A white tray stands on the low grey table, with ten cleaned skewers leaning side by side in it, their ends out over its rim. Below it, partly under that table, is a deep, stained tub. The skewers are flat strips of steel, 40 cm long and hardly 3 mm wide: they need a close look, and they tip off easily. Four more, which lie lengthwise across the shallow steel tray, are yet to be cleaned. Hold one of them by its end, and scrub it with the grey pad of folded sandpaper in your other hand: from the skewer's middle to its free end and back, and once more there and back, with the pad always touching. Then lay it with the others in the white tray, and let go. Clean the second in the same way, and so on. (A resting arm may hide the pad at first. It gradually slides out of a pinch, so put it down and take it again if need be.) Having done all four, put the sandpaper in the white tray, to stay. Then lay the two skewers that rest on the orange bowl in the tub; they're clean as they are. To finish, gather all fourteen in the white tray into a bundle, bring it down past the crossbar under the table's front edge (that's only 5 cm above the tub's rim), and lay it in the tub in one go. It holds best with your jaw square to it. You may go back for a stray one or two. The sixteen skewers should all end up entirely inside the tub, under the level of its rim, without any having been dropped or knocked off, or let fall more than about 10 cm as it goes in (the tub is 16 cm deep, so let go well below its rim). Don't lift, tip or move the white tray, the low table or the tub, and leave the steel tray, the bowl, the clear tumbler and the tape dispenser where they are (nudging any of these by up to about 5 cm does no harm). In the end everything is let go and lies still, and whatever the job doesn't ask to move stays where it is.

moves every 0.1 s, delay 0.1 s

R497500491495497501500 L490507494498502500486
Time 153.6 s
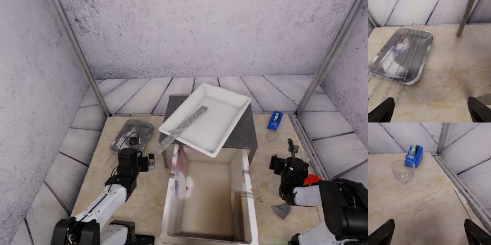C548 R610701369538539584592488464095 L444690372503552585600500497095

R495500482490495501500 L480514488496504500486
R493499473486492502500 L471521482494506501471
R492502468482491502500 L473522480494510501478
R491512469480491502500 L482518483495512501489
R489519466476490502500 L484519483495514501479
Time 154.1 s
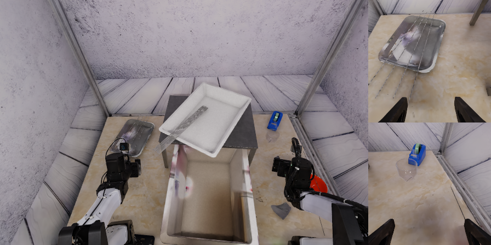C548 R609696363533545583594487470095 L431696367502558582600500498060

R489518465475490503500 L484519482495515500479
R491511469478490502500 L485520482494514500488
R489505467478489503500 L487522482494515500484
R488505462476487503500 L488521482495516500485
R486506456473486504500 L493513488497513500492
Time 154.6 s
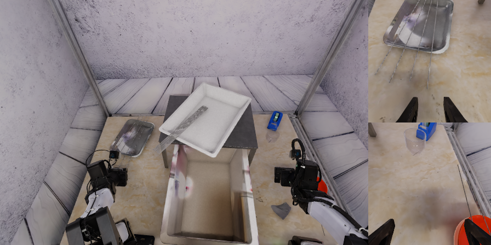C548 R605699351522565573597485483095 L420705360508565576600499491029

R485505453472485504500 L501502496500511500500
R483507450471485504500 L507493503503510501500
R482507448471485505500 L505491505503507501500
R482506446471485505500 L504492505503505500500
R483504448472485505500 L503492505503504500500
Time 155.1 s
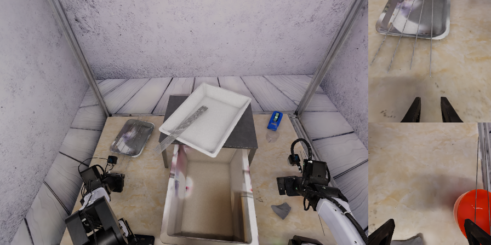C548 R601699337510584553599487503095 L419709356514567573599498483025

R486502459479488504500 L501493504502503500500
R488501463481489504500 L501496503
R489500466483490504500
R490498469485491503500
R491498473487492503500
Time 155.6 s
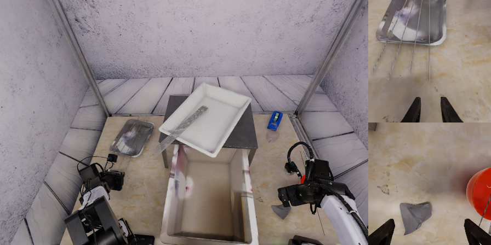C548 R598700324502595533598492517095 L419706358516565574598499480025

R492498476488493503500
R492497480489494503500
R493496482491495503500
R493496483492495503500
R493496483492495503500
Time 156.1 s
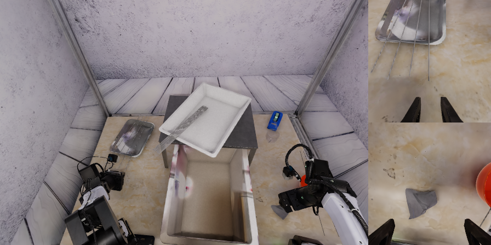C548 R596700319499597522597496524095 L419707358516566574598499480025

R493496484492496503500
R494496488494496503500
R495496490495497503500
R496496492497498502500
R496496494497498502500
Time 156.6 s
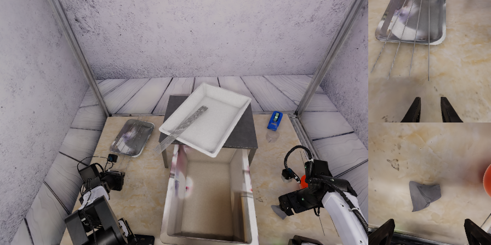C548 R596700316498599517596498527095 L419707358516566574598499480025

R496496494498498502500
R496496495498498502500
R497496495
R498497497
R499499498
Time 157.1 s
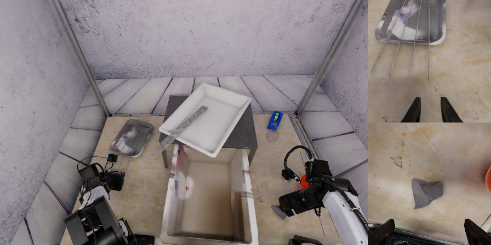C548 R595699315496599515596499528095 L419707358516566574598499480025

hold
hold
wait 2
R500512502500499500500 L501505506
R499524504500497500500 L502510512
R498536506500496500495 L502513518
